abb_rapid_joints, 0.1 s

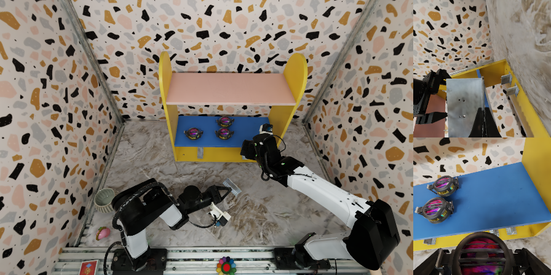R joints 32 80 59 -15 26 31, 383 -148 229, 85 3 -53, -10 -97 -20, 86. L joints -50 103 21 75 16 107, 228 -37 126, 41 -91 -11, 19 20 -96, 2. Camera -116 65 880, 64 -1 -77, -1 -100 1
T_ROB_R: MoveAbsJ [32.2,80.0,59.4,-15.4,25.6,31.4], vmax, fine, tool0;
T_ROB_R: g_MoveTo 86.2;
T_ROB_L: MoveAbsJ [-49.6,103.3,21.3,75.0,15.9,106.6], vmax, fine, tool0;
T_ROB_L: g_MoveTo 2.3;

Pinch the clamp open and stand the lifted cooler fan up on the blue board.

T_ROB_R: MoveAbsJ [32.7,84.6,55.4,8.2,38.7,21.5], vmax, fine, tool0;
T_ROB_R: g_MoveTo 79.3;
T_ROB_L: MoveAbsJ [-49.8,103.4,21.3,74.8,15.9,106.6], vmax, fine, tool0;
T_ROB_L: g_MoveTo 0.0;
